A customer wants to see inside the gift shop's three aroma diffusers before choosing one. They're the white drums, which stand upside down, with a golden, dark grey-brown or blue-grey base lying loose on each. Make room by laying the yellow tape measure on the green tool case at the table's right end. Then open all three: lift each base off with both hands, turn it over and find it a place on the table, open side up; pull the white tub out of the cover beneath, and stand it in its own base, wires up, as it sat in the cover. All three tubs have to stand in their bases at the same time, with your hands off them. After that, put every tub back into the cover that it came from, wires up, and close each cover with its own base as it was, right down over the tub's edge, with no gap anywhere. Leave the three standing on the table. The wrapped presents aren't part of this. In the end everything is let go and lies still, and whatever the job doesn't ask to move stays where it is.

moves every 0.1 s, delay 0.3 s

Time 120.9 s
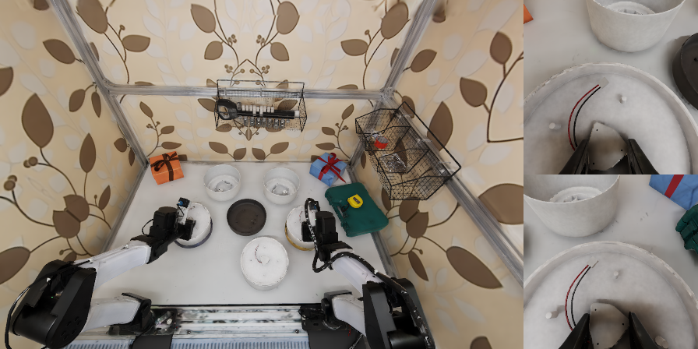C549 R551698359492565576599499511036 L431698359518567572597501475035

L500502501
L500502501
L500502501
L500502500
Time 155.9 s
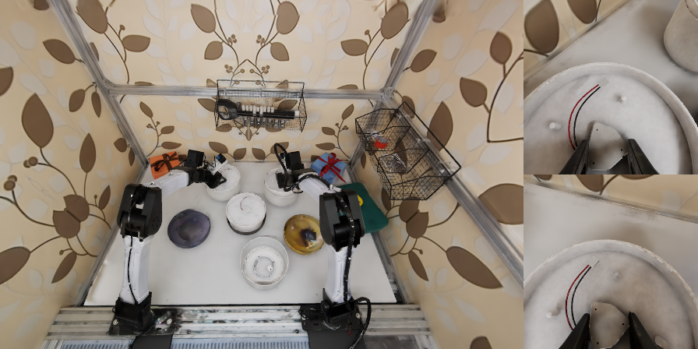C549 R529692412486578561597498524035 L458696416555567549566500425035

R499486505505500502490
R500492502
hold
R501505498
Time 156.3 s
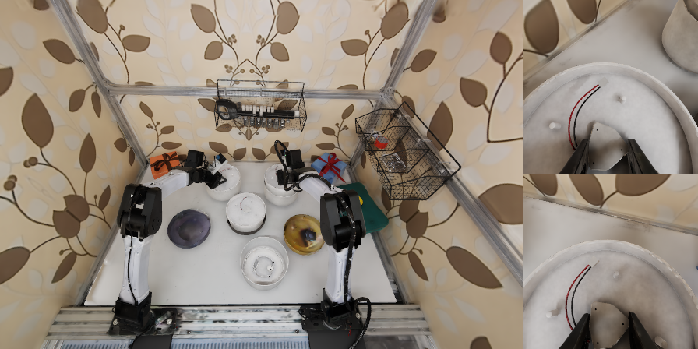C549 R528688414485574566597499524035 L458696416555567549566500425035

R501506498
R501506498
R500506498
R500506498
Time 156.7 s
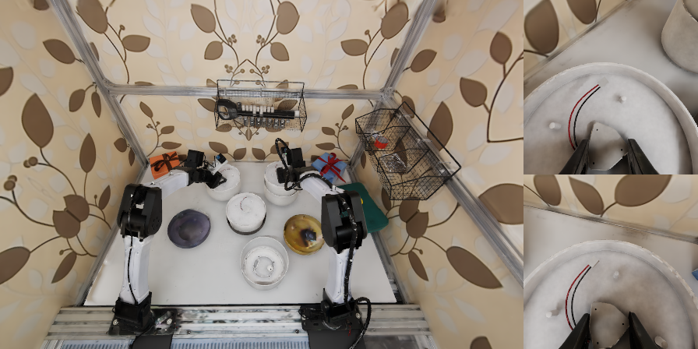C549 R528685415484572567597499524035 L458696416556567549566500425035

R501505498
R500505498
R500505498
R501505498
R500504498
R500504499
R500502499
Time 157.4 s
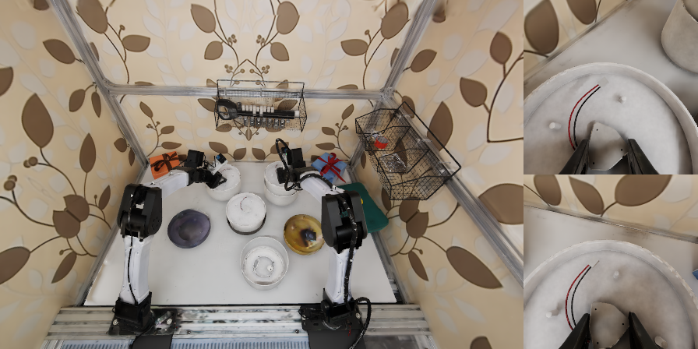C549 R528686415484572567597499524035 L458696416556567549566500425035

R500502499
R500505500500500499490
R500507500501500500490
R500512499
R500515498
R500513501
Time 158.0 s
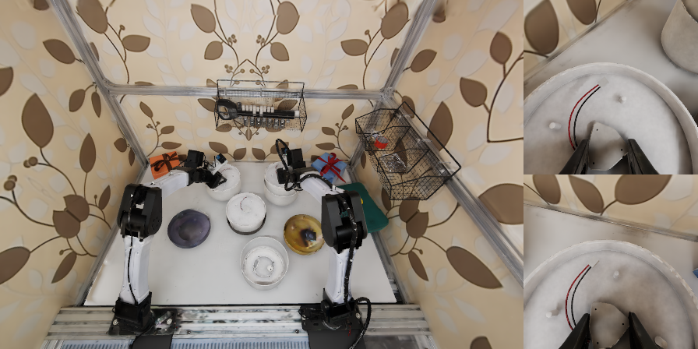C549 R528687415484572567597499524035 L458696416556567549566500425035

R499510505
R497504512506500501490
R496504516508500501490
R497511514508500501490
